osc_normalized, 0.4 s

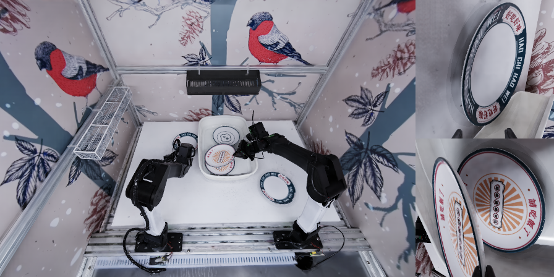R 377 -60 132, 21 60 -77, -29 -71 -64, 4. L 439 210 64, 80 3 -60, 60 4 80, 33. Camera -132 99 868, 65 -2 -76, -2 -100 0

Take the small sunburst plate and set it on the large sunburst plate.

[-0.003, 0.004, 0.004, 0.000, 0.000, 0.000, 1.00, -0.001, -0.001, -0.002, 0.004, -0.002, 0.000, 0.28]
